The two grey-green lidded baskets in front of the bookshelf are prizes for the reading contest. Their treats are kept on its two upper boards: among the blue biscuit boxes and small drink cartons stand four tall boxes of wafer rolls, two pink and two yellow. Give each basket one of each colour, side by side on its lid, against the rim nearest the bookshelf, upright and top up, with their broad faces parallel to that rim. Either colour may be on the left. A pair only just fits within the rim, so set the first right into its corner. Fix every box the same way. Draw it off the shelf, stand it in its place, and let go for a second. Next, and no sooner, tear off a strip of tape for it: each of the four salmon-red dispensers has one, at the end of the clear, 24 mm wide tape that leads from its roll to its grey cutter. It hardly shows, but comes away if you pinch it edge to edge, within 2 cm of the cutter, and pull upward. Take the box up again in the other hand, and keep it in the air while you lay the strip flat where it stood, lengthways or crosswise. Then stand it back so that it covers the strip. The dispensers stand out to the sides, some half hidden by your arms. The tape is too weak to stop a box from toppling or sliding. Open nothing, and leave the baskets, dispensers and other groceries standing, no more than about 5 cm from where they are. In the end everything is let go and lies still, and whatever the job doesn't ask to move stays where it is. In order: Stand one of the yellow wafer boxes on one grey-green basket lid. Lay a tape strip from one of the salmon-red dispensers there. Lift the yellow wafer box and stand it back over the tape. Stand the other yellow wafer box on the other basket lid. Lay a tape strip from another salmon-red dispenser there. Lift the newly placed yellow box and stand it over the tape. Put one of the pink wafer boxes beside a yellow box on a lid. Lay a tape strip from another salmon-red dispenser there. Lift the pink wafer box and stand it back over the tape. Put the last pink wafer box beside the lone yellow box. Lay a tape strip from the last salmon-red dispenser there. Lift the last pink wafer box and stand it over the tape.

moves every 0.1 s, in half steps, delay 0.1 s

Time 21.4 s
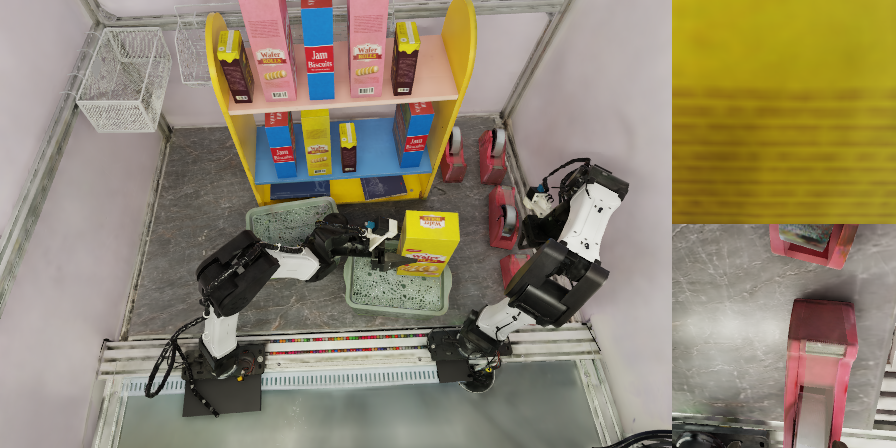C562 R614714344489599496599511499040 L545699337600496494494501400057

R535494504489504481500 L511492515
R536494506488504479500 L512492516
R534494505489504481500 L509492516500500500504
R528494504491504484500 L508492514500500500490
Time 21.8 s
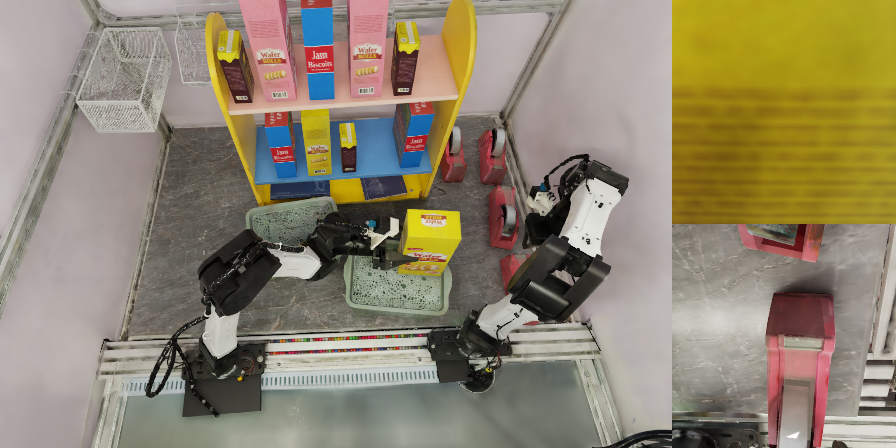C562 R617714345494599491600505497040 L546699337600496494494501400057

R522494504493502487500 L505492511500500500493
R520494503496502491500 L503492510500500500493
R518496504497500490500 L503492510502500499493
R516496505499500491500 L503492510
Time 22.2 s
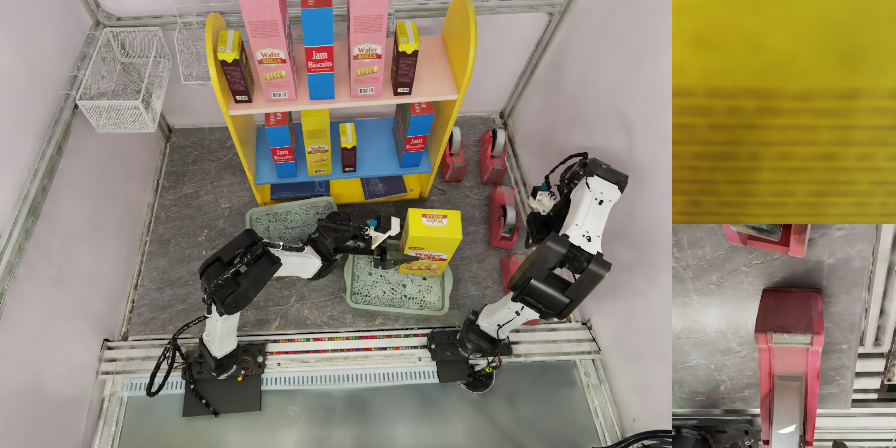C562 R618714344496599489600504496040 L546699338600496494494501400057

R516496505499500491500 L503492508
R515496507500500493500 L502494506
R511498505 L501494504
R505500504 L500494503
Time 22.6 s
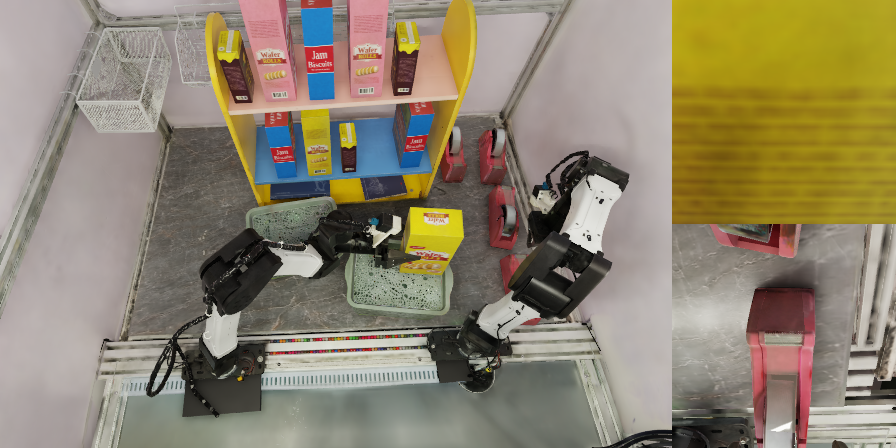C562 R619713345499599489600501496040 L547698338600496493493500400057

R502500503 L500494503
R502500503 L500496503
L500496503
L498496501
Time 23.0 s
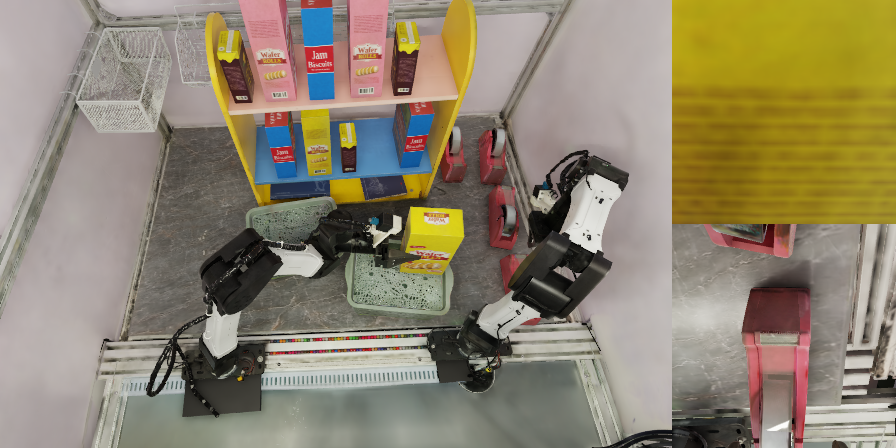C562 R620713345499599489600500496040 L547698338600496493493501400057

hold
hold
hold
L498498501500500500526
L498498501500500500526
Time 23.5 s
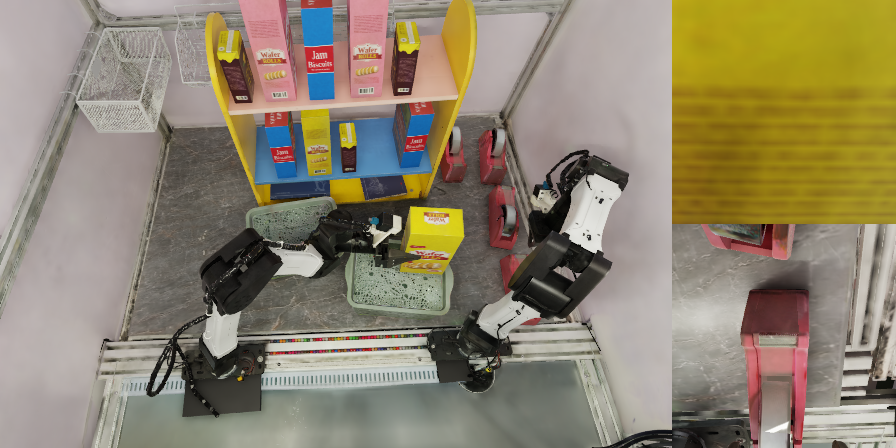C562 R620713345500599489600500496040 L547698338600496493493501400073

L500500500500500500516
hold
hold
hold
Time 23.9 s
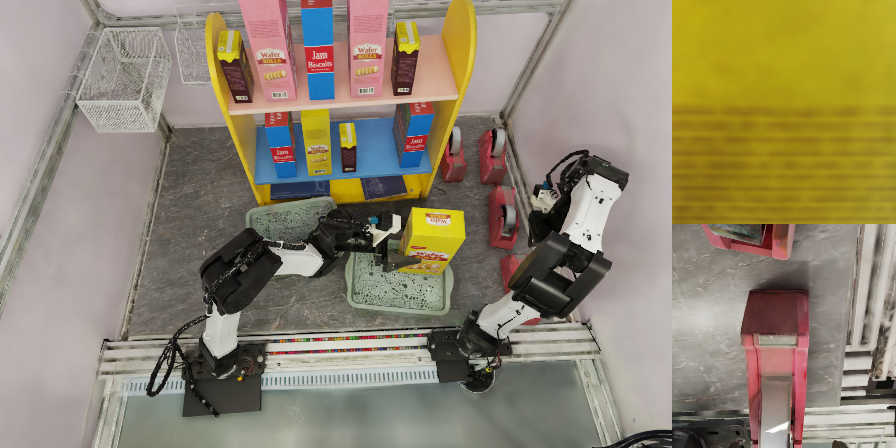C562 R620713345500599489600500496040 L547697339600495493493501400081

R498518497496500501500
R493534493493502500500
R491560487488502501500
R485574483486502501500
R489568485488502501500
R494558492494502499500
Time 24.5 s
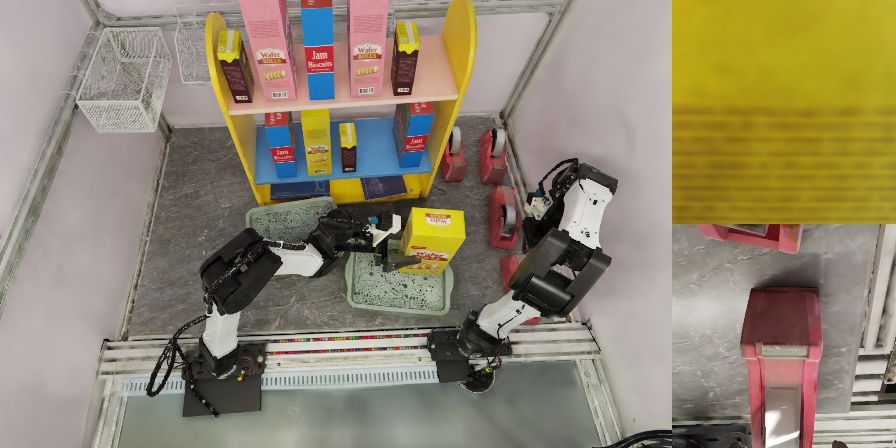C562 R618723343498599483600501496040 L547697339600495493493501400081

R499548496
R499544496
R499538496
R498530494
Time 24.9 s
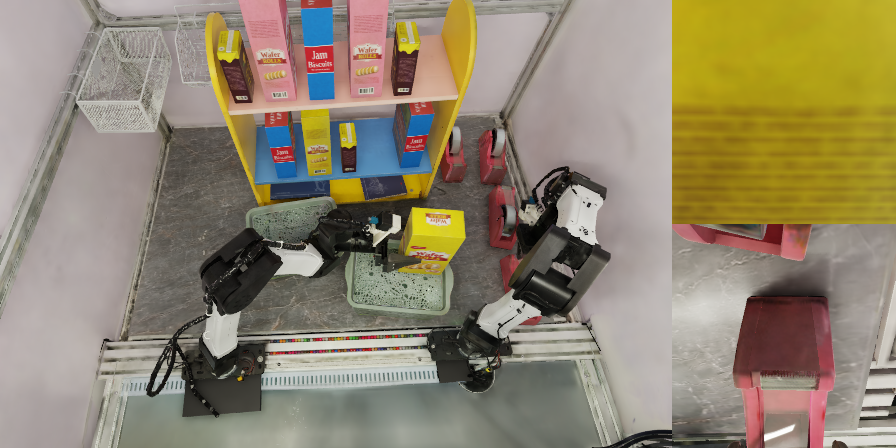C562 R618728343499599483600500496040 L547697339600495493493501400081

R498526494
R497526492
R496528491
R496530488
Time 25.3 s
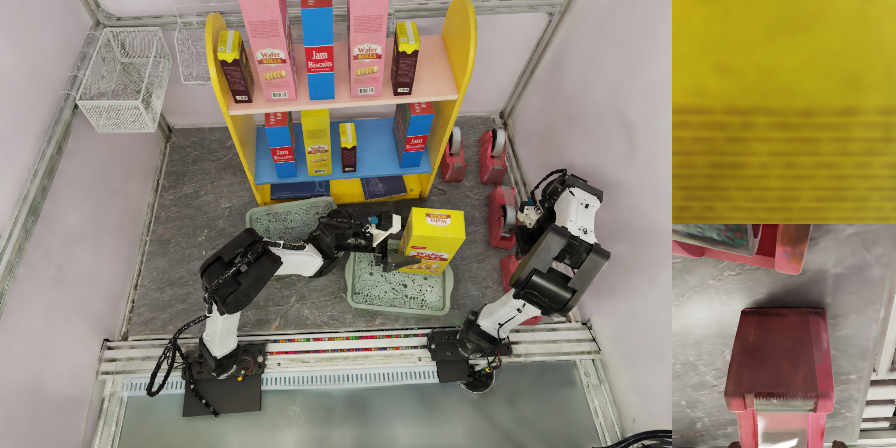C562 R619731343500599484600500496040 L547697339600496493493501400081

R496528488
R495522489
R493516490
R493512490
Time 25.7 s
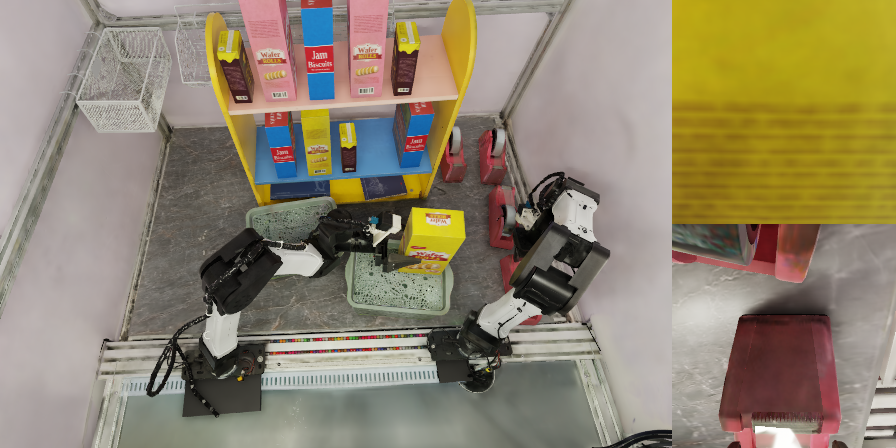C562 R619732343500599484600499496040 L547698339600496493493501400081

R493512487494502502500
R493512487494502502500
R493512487494502502500
R495508489
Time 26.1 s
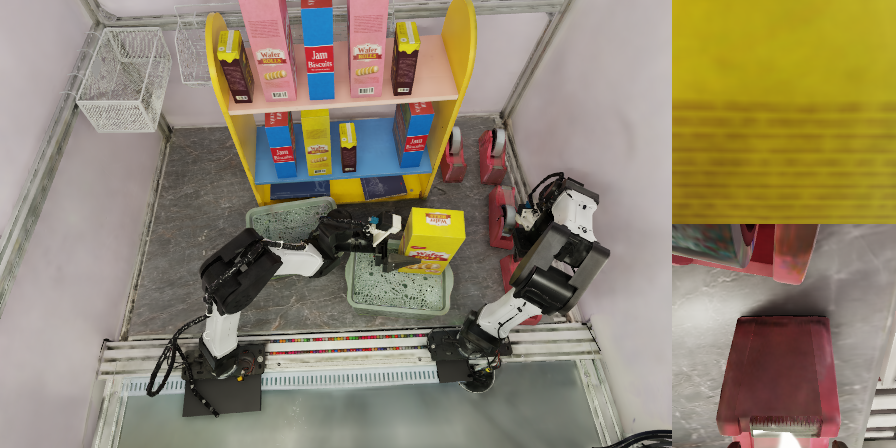C562 R618733342499599483600500495040 L547698339600496493493501400081

R497504492
R498502497
hold
hold
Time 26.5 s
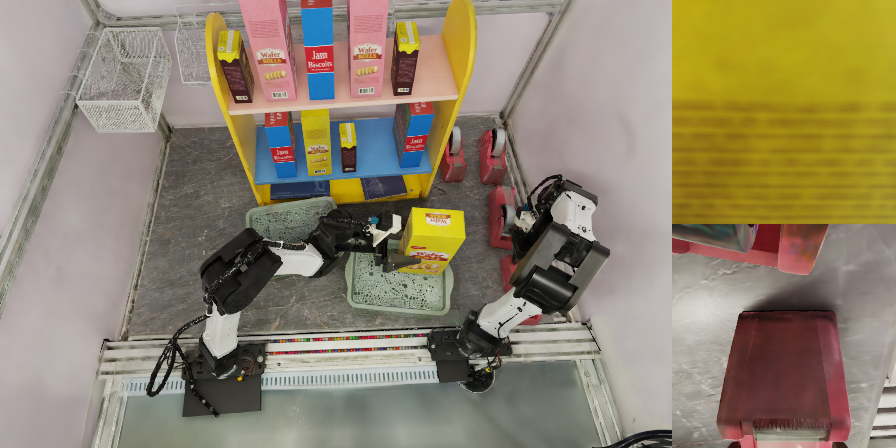C562 R618734342499598482600500495040 L547698339600496493493501400081

hold
hold
R500500500500500500477
R499500498500500500477
R500500500500500500488
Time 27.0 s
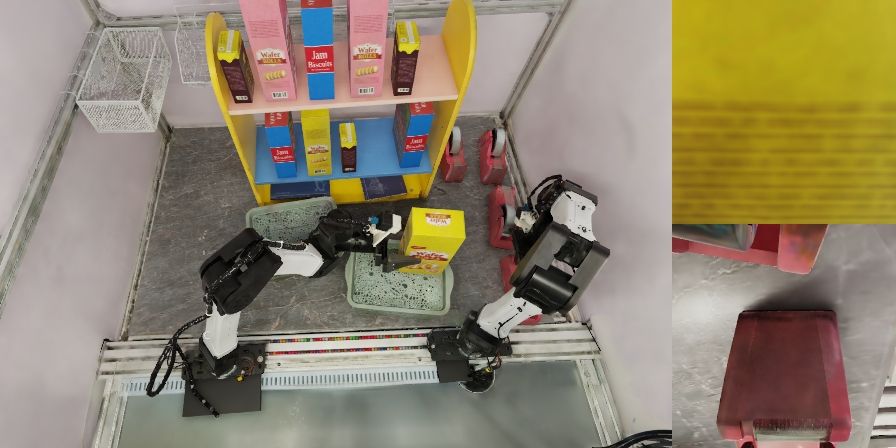C562 R618734342500598482600499495022 L547698339600496493493501400081

R499500498500500500495
R499500498501500502495
R499500498500500503495
R497500500498500501505
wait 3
R499494498
R499488498
R499478498
R499468498
R499450498
R499434498
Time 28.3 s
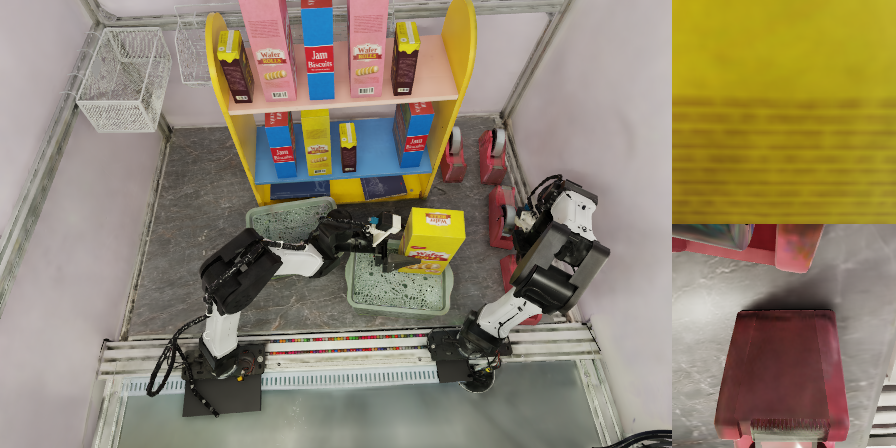C562 R618733341499598481600500495022 L547698338600496493493501400081

R500410500
R504394505
R489406498511498505500
R472424488514496512500
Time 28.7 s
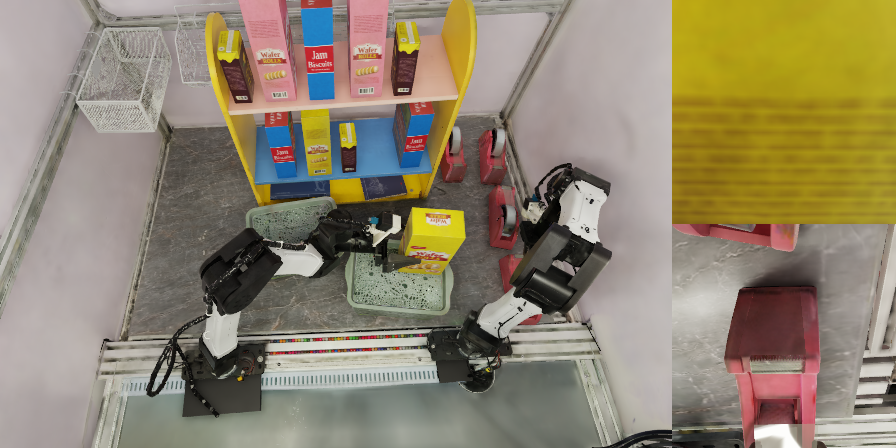C562 R619721343500598482600499495022 L547698338600496493493501400081

R454446484522492524500
R447456492530490530500
R442468498537488535500
R436480500540486538500
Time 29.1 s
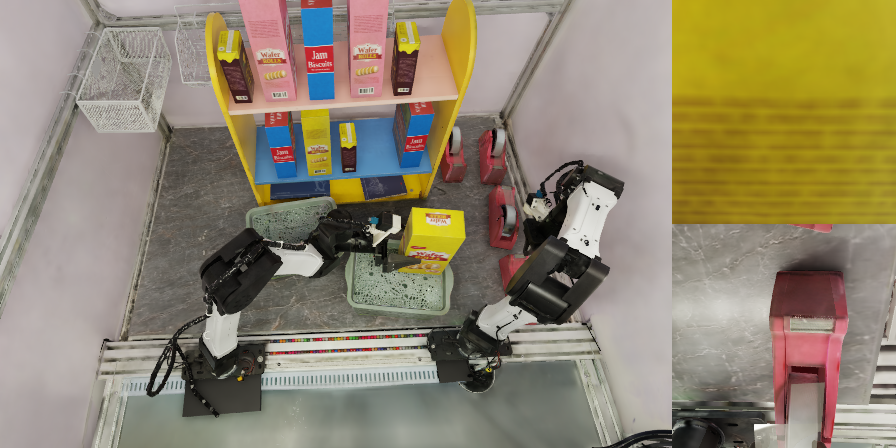C562 R612714340486599493599513497022 L547698338600496493493501400081

R431490501541484539500
R432492505543484538500
R431492508545484539500
R434492511547484538500
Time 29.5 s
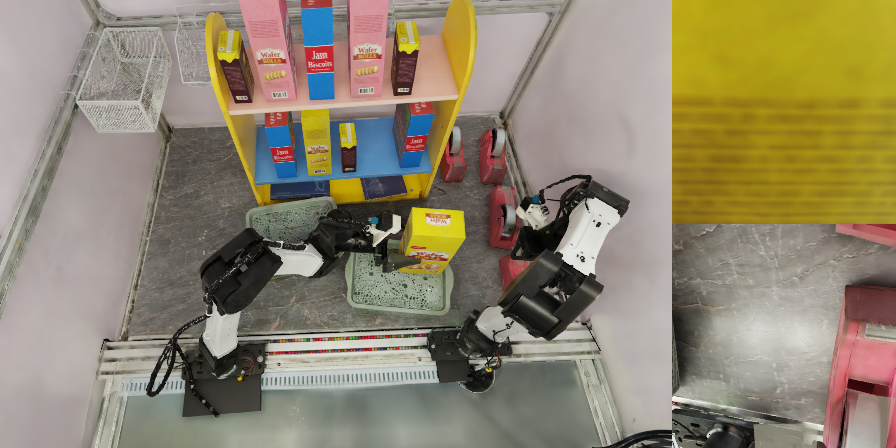C562 R603715338470595504595530504022 L547698338600496493493501400081

R435492513550486538500
R436490514551486537500
R435490515553486536500
R439488517552486531500
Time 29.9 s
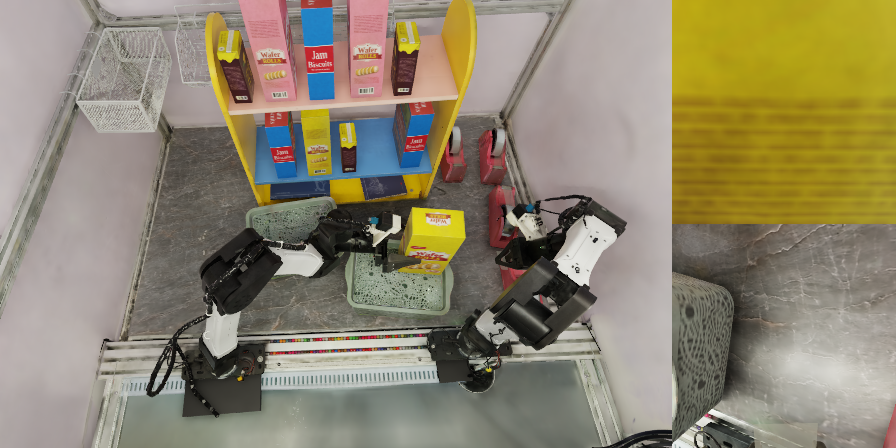C562 R592717337449584519586549515022 L547698338600496493493501400081

R454484518544490523500
R464482519541492519500
R469482518537494517500
R468486514535494517500
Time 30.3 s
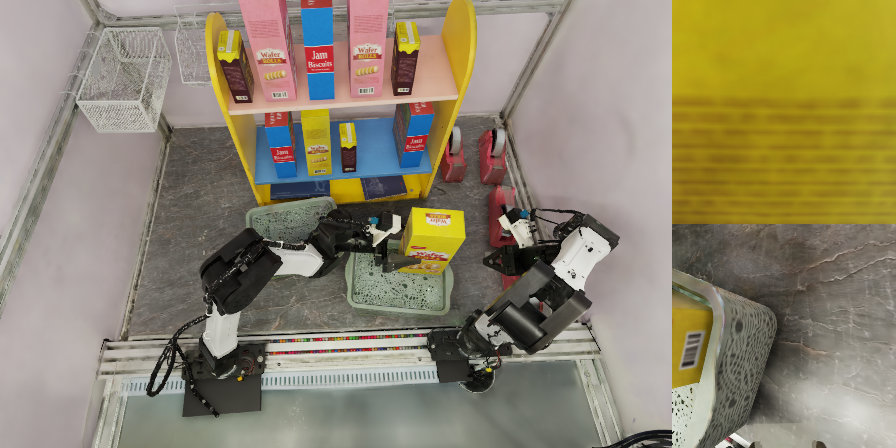C562 R587717337440576527580555523023 L547698338600496493493501400081

R469484512531494515500
R479484512527496510500
R481482511524498510500
R480484510525500511500
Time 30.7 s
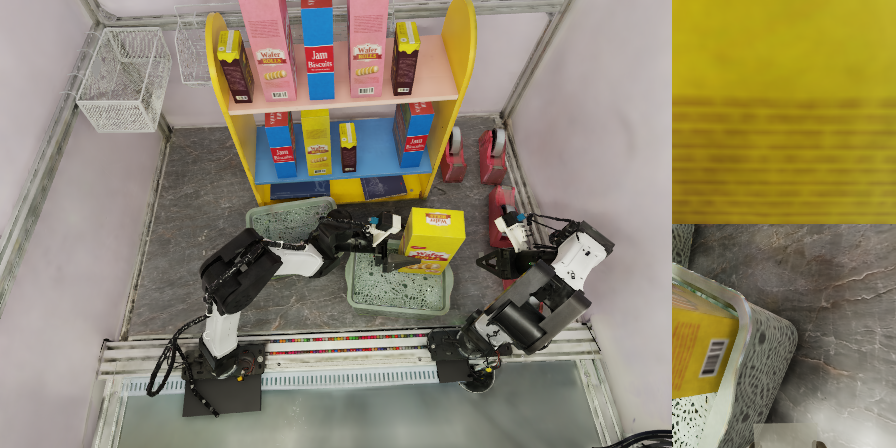C562 R583717337435569532576558530023 L547698338600496493493501400081

R477484509524498512500
R479484508524498512500
R484482509520500508500
R489484508516500505500
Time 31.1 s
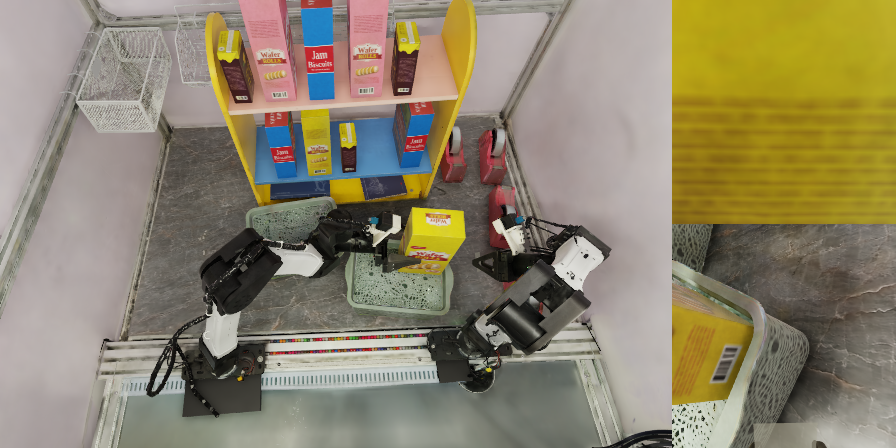C562 R581717337432565534573559534023 L547698338600496493493501400081

R491484509514502505500
R493484507512502503500
R493484507511502505500
R495484506511502505500
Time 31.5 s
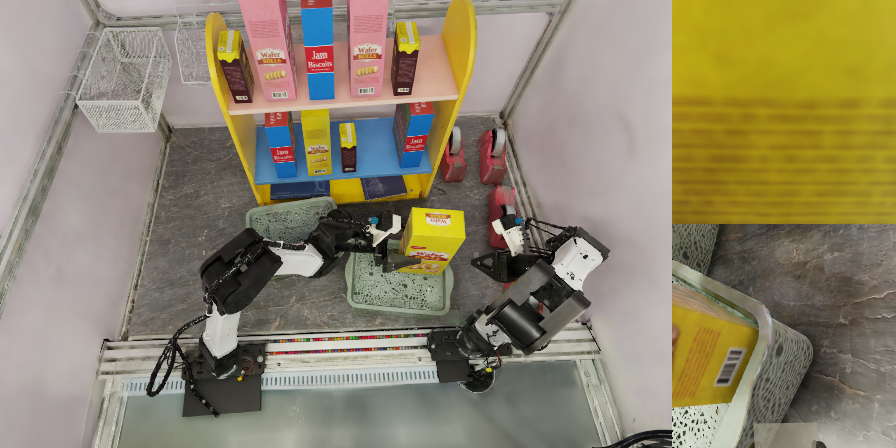C562 R580717338431563536573559536023 L547698338600496493493501400081

R495486506510502503500
R498490504507502503500
R497494502
hold
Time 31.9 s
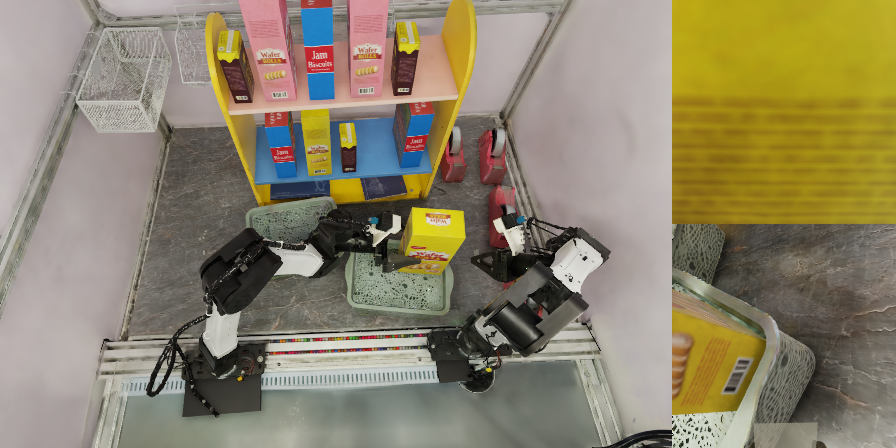C562 R580715338431561539572558537023 L547698338600496493493501400081

hold
hold
hold
L500498500500500500468
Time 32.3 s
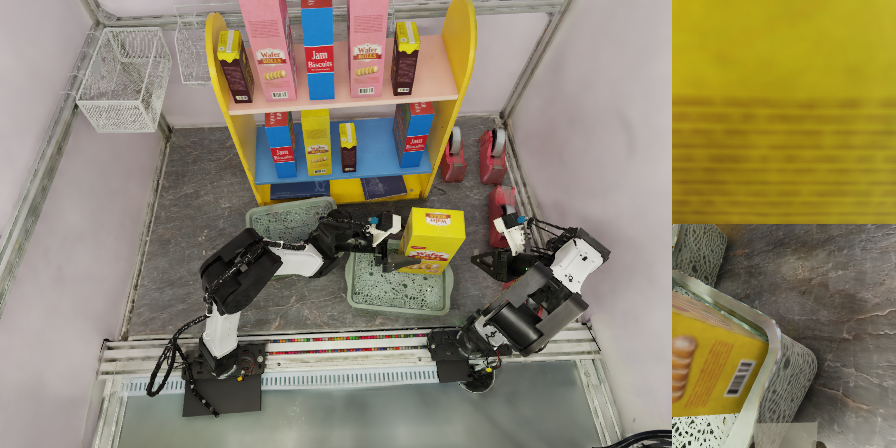C562 R580715338431560539572559537023 L547698338600496493493501400081

L500498500500500500468
L500500500500500500483
L500498500500500500492
L500500500500500500493
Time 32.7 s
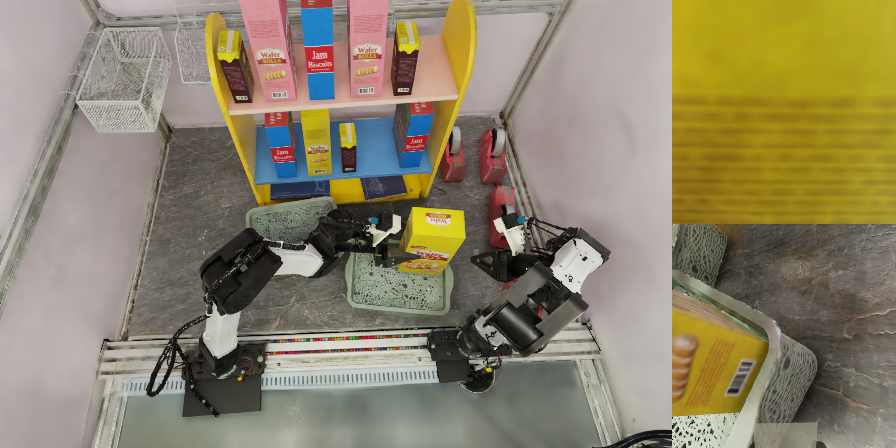C562 R579715338430561538572558538023 L547698338600496493493501400057

L500500500500500500493
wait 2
R494500499498492494500
R488498501499486491500
R481496501500478483500 L497486500
R480494502501472474500 L496474498
R482492506503468466500 L495450496
R486492508503466463500 L493424493
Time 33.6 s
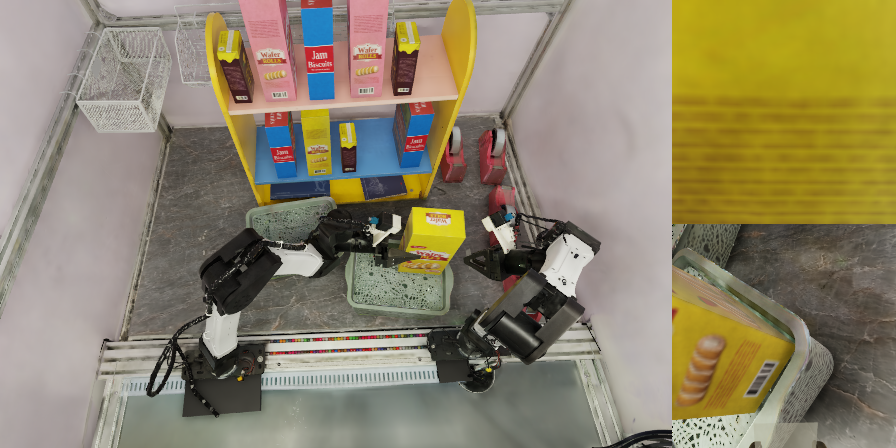C562 R573713338431567527569551552023 L546697338600498493493499400057

R489496508505468462500 L487398492
R490498510505468462500 L484378495505500496490
R500500510503480470500 L489400498505498494490
R501498514506480471500 L479420478504498495490
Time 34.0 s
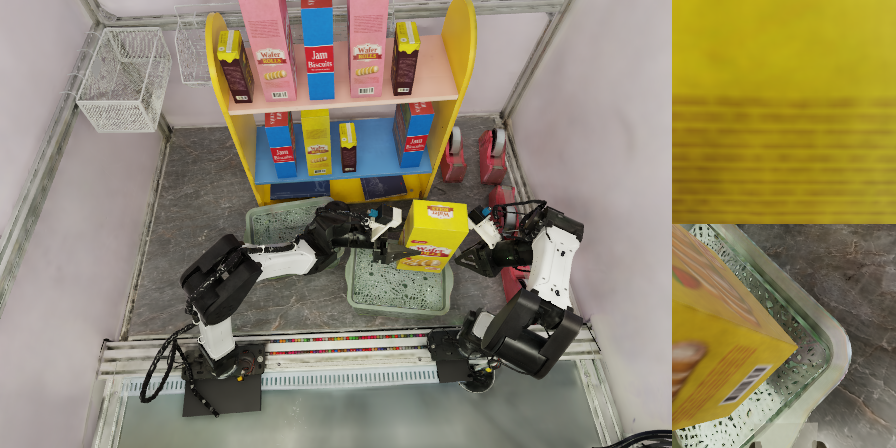C562 R568713337436575516564541565023 L545684337600497493493501400057

R497496517506478468500 L468444459
R499496516507482473500 L471458460500500497504
R500494517508484474500 L464462450
R503496518508486474500 L463472438502500496490
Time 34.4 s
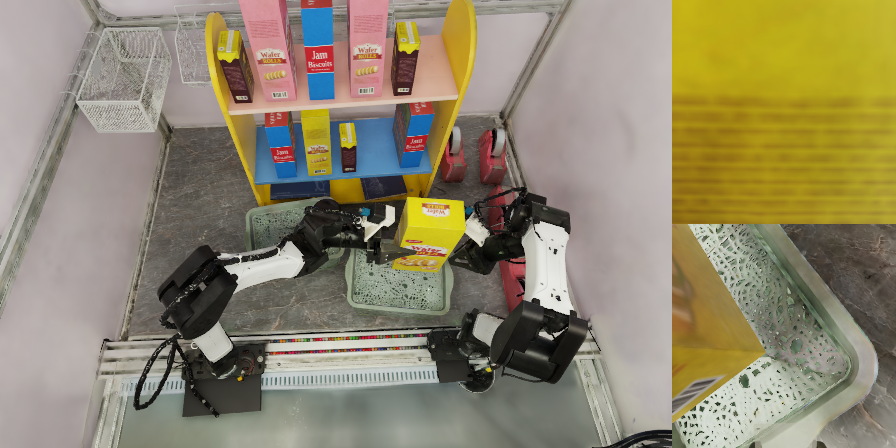C562 R565713336441580510560535572023 L540679332600496494494501400057

R497494520509482471500 L453480425
R495492521510480470500 L451476419503500493490
R496492522513480471500 L449474423503500490490
R496492522513482471500 L453482428503498490504
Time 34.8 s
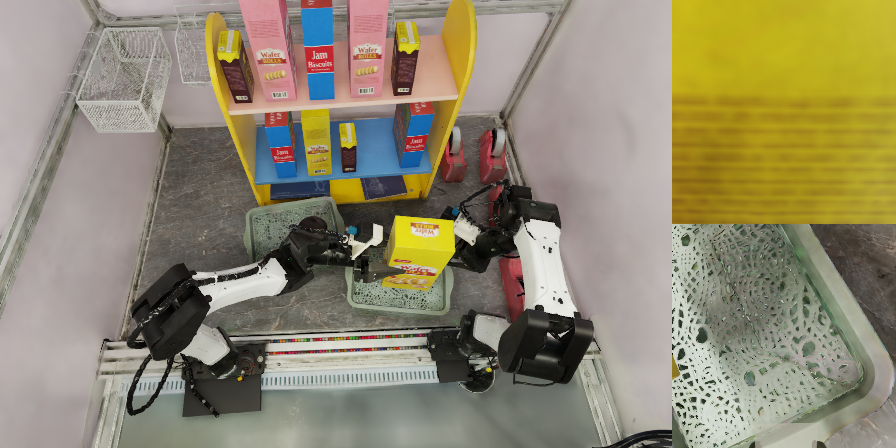C562 R562712336449586503552528581023 L532680319600497492492500400057

R492492523514478468500 L455482431503498490500
R488490524515474467500 L455478434505498489490
R484490526516472464500 L469474458505498489490
R484492529516472464500 L484476482503496490490
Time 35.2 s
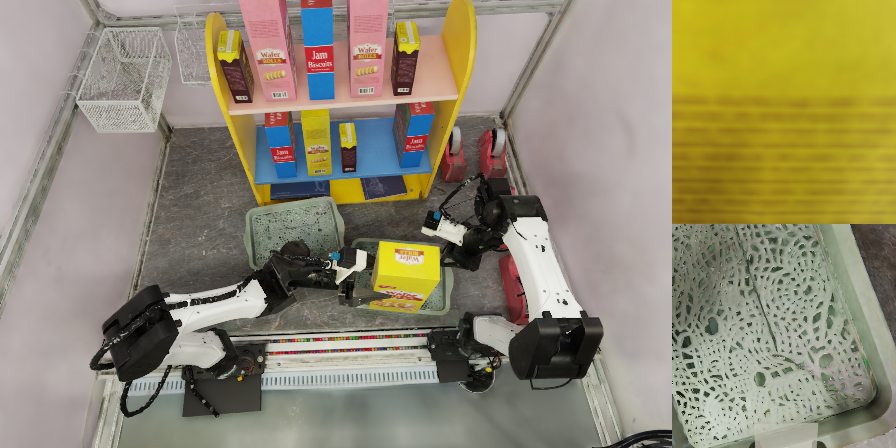C562 R557711334462592497537518591023 L525680308600495492492501400057

R482496530516472464500 L497482500501496494490
R481498531517472463500 L499486498501498494504
R479504532519474464500 L498486497
R480508534520474463500 L499486496501500494490
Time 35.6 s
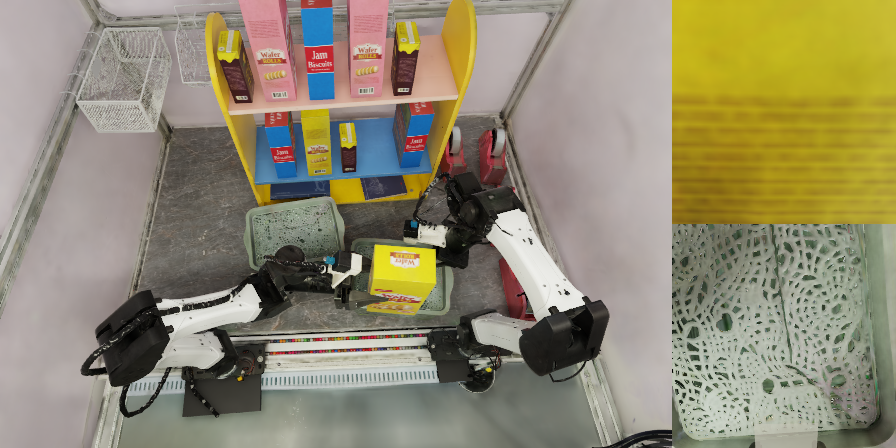C562 R552712334478597493520511597023 L525679309600495493493501400057

R484520536519480469500 L499486496
R485526538520484473500 L498486497
R491534539520492483500 L499488498
R496540535517498490500 L497492500500500497504
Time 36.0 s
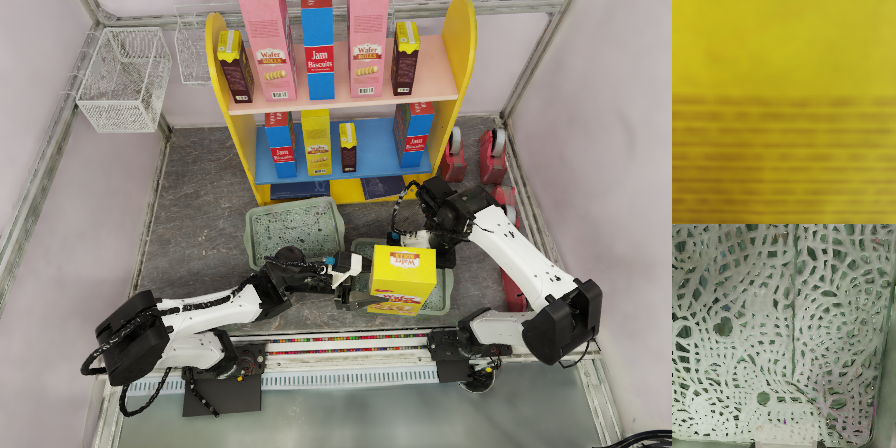C562 R550715334489599495509506599023 L525678308600494493493501400057

R501542532513502493500 L497494500
R498534531513504498500 L499496498502500499490
R494524532513504498500
R495522531513504498500
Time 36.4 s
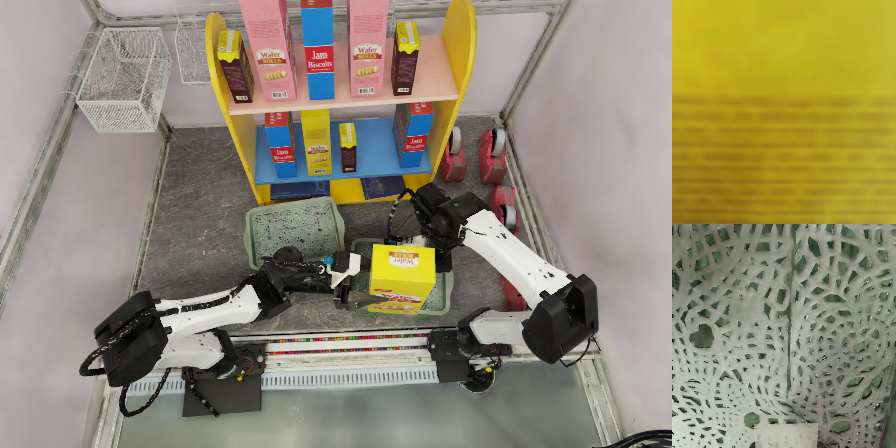C562 R550722335491600495510505599023 L525677308599493493493501400057

R495518531512504499500 L500502500501500502504
R494520526512502499500
R496520525512502499500 L500502500501500502490
R496520525510502497500
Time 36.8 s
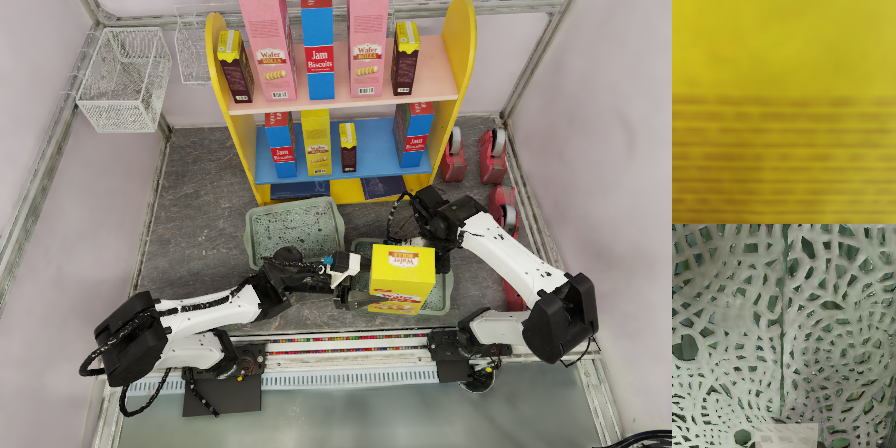C562 R550724335491600496510505599023 L525677308599492493493501400057

R496512525510502497500
R494506526512502499500 L501504502498500501504
R496504525509502499500
R496504522509502499500 L501502502498500501490
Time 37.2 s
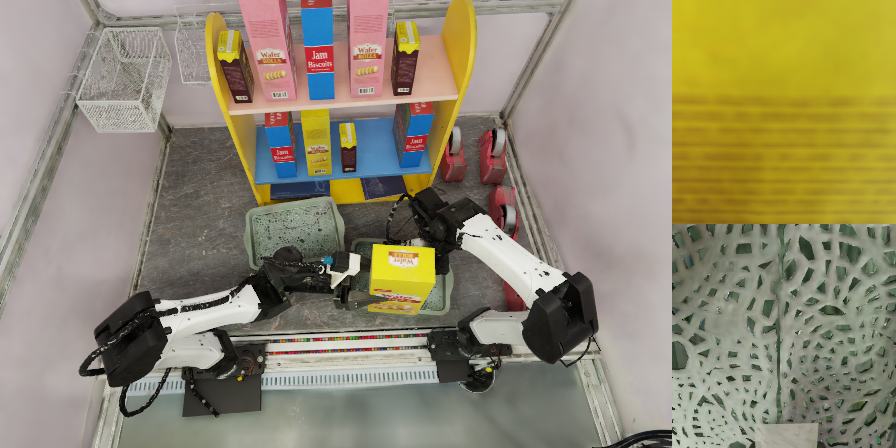C562 R550725335491600497510504599023 L525677308599493493493501400057

R496504522509502499500
R496504522509502499500
R499504518508502497500
R499502513
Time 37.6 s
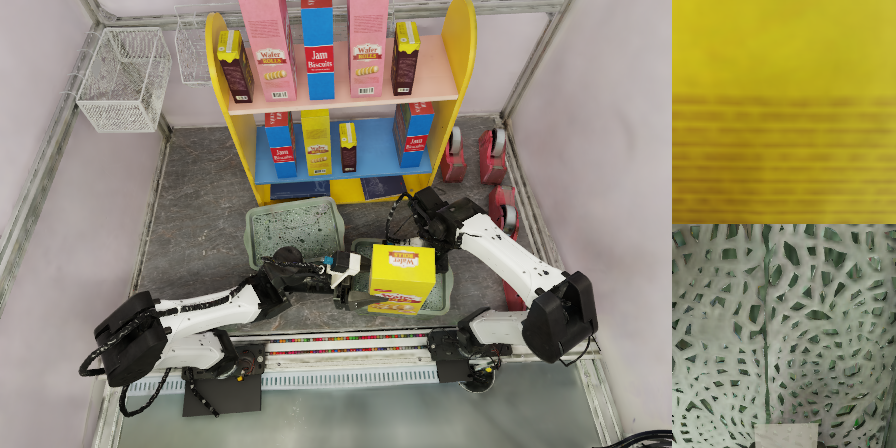C562 R550726337491600499510502599023 L525678308599493493493501400057

R500502507
hold
hold
hold
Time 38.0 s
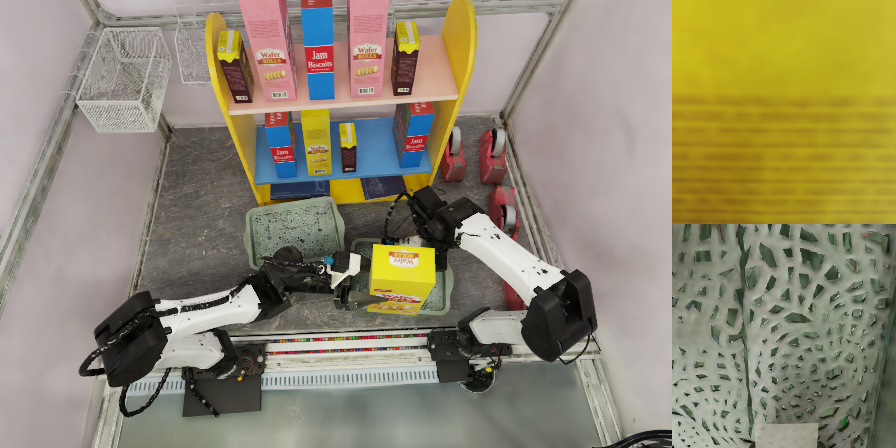C562 R550726338492600501511499599023 L525678308599493493493501400057

R500500497498500501514
R499500498498500501509
hold
hold
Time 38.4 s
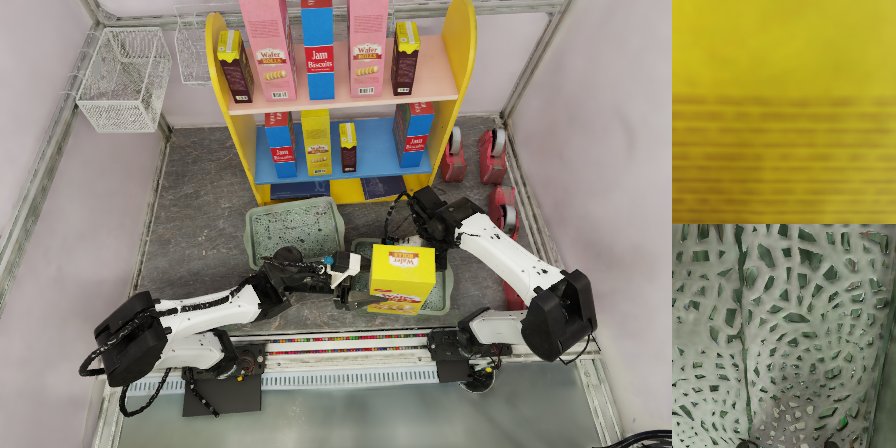C562 R550726338492600501511500599032 L525678308599493493493501400057

hold
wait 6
R500484497
R500472497
R500442500
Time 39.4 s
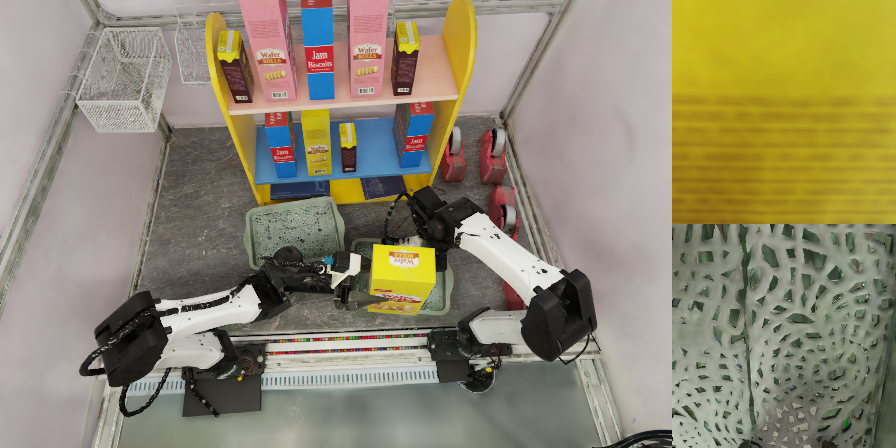C562 R550726338493600500511501599032 L525678308600493493493501400057

R498416504
R498432501
R511450495498506504500
R522464486493512507500
